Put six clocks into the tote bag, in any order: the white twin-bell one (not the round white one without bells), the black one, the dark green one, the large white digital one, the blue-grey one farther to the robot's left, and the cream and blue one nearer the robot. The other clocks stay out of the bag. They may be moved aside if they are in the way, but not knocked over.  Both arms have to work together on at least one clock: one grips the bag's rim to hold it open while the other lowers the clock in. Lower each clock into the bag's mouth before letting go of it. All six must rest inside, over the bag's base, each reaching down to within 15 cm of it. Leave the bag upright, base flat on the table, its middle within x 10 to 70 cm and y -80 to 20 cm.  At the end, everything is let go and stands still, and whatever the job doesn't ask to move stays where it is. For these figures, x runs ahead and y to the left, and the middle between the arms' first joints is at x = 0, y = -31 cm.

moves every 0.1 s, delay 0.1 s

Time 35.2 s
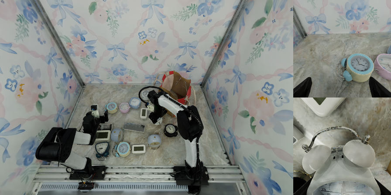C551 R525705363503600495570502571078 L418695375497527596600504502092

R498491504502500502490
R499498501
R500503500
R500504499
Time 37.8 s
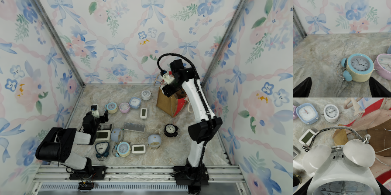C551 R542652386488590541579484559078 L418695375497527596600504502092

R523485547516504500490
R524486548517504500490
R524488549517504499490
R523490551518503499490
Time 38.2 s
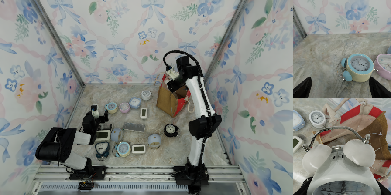C551 R550650397490586549582479553078 L418695375497527596600504502092

R522490552518503499490
R522493552517503499490
R522497552516503499490
R516509543510502499490
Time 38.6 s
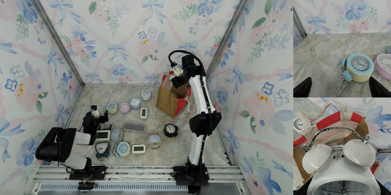C551 R558652408494582557584473548078 L418695375497527596600504502092

R509517533505501499490
R502524523500500499490
R498530517496500499490
R496534513494499499490
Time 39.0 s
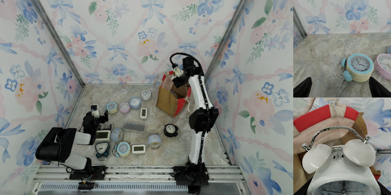C551 R562661415496583555584473547078 L418695375497527596600504502092

R494537510493499499490
R491537506492498499490
R488538505491498499490
R487541501490498499490
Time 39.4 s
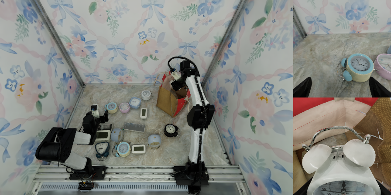C551 R562673416496589546583477550078 L418695375497527596600504502092

R484542499489497499490
R486541493488498499490
R490542489486498499490
R494542485484499499490
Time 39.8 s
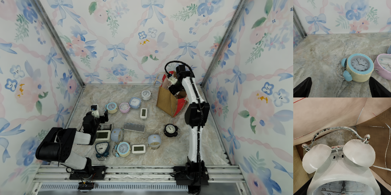C551 R559686414497594533582484555078 L418695375497527596600504502092

R496544481483499499490
R496542479483499499490
R496540477483499498490
R496530482487499499490
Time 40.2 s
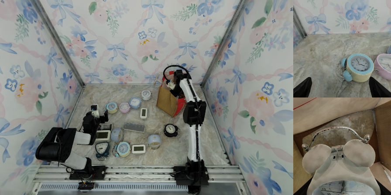C551 R560698409498599517582492557078 L418695375497527596600504502092

R496533481487499499490
R496532482488499499490
R496532482489499499490
R496526486492499499490
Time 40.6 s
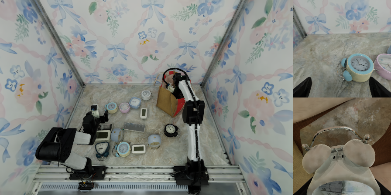C551 R560705404499600506582497557078 L418695375497527596600504502092

R495524490494499499490
R495522495496499500490
R495521498
R495521498
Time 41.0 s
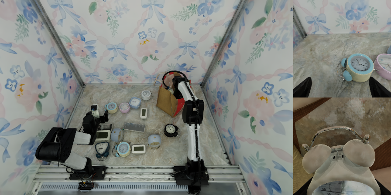C551 R560709401499600501582500558078 L418695375497527596600504502092

R495522497497499500490
R495520498
R495520498
R495520497497499500490
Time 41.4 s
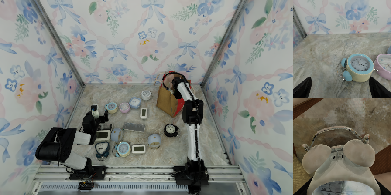C551 R560713401499600500582500558078 L418695375497527596600504502092

R495517497
R495514498
R495511497
R495510497
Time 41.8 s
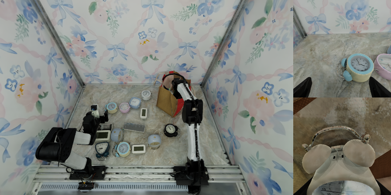C551 R560715401500600499582501558078 L418695375497527596600504502092

R495509497
R495510497
R495509497
R496507498
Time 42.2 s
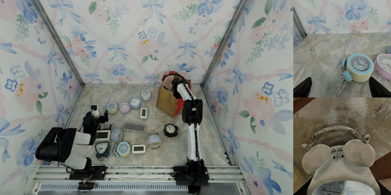C551 R560716401500600499582501558078 L418695375497527596600504502092

R497505498
R497505498
R497505498
R497505498
R497505498
R497505498
R497505498
R498505498
R498505498
R497504498
R498504498
R498504498
R498504498499500500514
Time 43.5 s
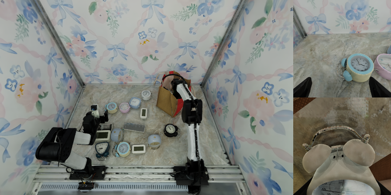C551 R560716401500600499581500558078 L418695375497527596600504502092

R498504498499500500514
R498504498499500500513
R502496501
R505489503
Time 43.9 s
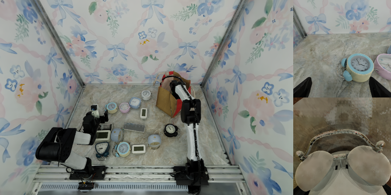C551 R558720400500600496581502559090 L418695375497527596600504502092

R505490503
R505475504503502500500
R504460506505502500500
R502442517512501501500
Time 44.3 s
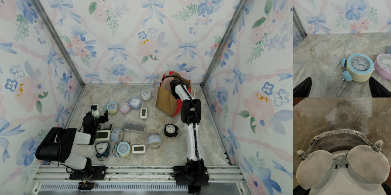C551 R558718400500600497581502559090 L418695375497527596600504502092

R501432526519501501500
R501426532525501502500
R501420535529501502500
R504414536532502502500
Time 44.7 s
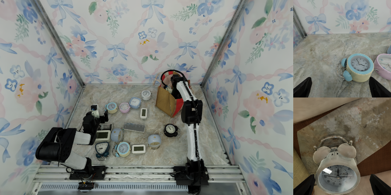C551 R557706406498600509581497559090 L418695375497527596600504502092

R504432529526502501500
R506431529526502501500
R513426524526503501500
R519414521528505501500
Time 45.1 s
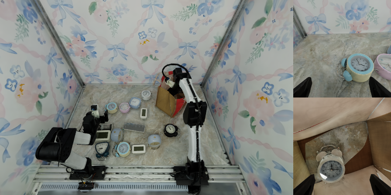C551 R556691412495596528581487557090 L418695375497527596600504502092

R518423516525504500500
R516415513527504500500
R512412511528503500500
R508412505528501499500
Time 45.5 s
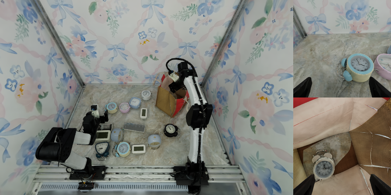C551 R559674415495589545583479552090 L418695375497527596600504502092

R506410500527498498500
R502430486519492495500
R498451474510487491500
R495469465503483488500
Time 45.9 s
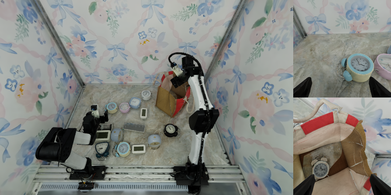C551 R559655413493580560580469551090 L418695375497527596600504502092

R493479461499481487500
R490484457497480486500
R488485454496479486500
R489487453496479487500
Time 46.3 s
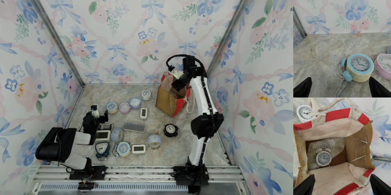C551 R557652402491583554566464566090 L418695375497527596600504502092

R491489453495480487500
R492495453494482488500
R491499454494483489500
R493504455493485490500
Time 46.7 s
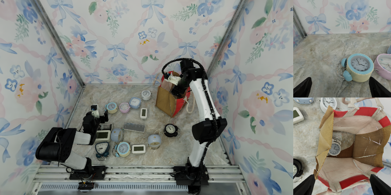C551 R552652389490589544547465581090 L418695375497527596600504502092

R494506457493487491500
R496508461493489492500
R496512462493491492500
R497514464493493493500
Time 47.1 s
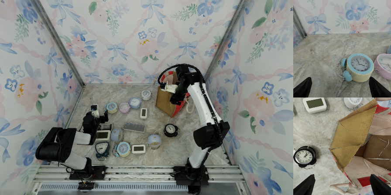C551 R548657376490594531533474591090 L418695375497527596600504502092

R498516464493494493500
R498516466493494494500
R498516467493494494500
R498518469494494494500
